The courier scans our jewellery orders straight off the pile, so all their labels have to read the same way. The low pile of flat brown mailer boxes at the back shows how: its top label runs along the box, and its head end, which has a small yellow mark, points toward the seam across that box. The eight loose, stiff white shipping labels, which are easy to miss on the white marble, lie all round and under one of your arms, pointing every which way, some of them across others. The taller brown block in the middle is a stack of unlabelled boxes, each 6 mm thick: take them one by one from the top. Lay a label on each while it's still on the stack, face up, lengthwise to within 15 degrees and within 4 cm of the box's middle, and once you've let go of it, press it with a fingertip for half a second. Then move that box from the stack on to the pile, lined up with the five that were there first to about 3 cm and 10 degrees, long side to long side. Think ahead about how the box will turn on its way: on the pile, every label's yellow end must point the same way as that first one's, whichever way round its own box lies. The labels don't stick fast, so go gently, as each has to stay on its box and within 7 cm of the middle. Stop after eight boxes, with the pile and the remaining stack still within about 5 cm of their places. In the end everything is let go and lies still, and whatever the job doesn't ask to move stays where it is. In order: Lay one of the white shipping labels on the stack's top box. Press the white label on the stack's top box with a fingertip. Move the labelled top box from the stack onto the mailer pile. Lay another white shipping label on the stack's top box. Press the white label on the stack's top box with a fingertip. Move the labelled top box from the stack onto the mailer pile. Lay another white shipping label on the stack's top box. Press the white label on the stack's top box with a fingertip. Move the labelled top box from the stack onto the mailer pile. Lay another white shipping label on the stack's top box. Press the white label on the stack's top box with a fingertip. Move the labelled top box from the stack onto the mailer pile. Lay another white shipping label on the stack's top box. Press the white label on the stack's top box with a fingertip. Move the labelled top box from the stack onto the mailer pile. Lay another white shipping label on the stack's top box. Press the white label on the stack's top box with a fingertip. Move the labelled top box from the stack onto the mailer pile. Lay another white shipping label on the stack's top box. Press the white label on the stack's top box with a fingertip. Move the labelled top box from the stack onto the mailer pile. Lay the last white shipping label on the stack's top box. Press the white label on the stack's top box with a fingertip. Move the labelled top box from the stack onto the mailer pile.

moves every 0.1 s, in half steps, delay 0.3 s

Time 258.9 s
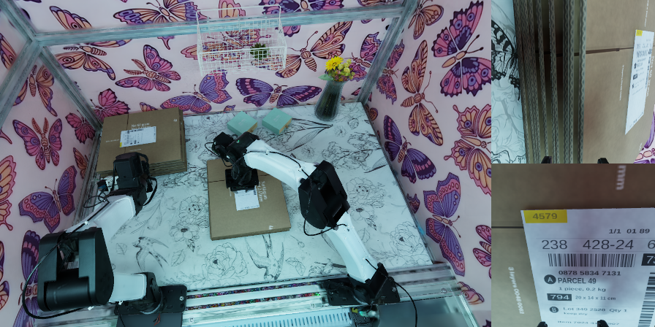C558 R490708349492600497599508512033 L405694364470563572488423562030

R499532501
R499540501
R499540501
R499540501
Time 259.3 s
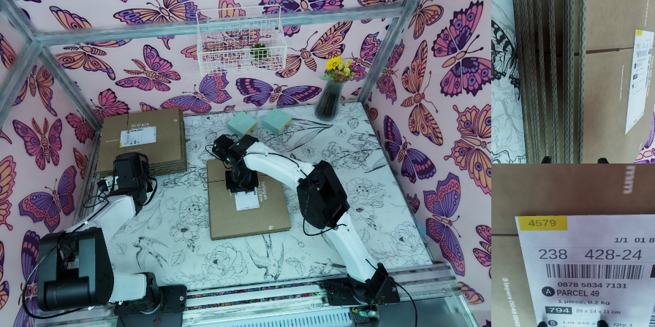C558 R490709349492600498599509512033 L405694364470563572488423562030

R499540501
R499538501
R499538501
R499538501
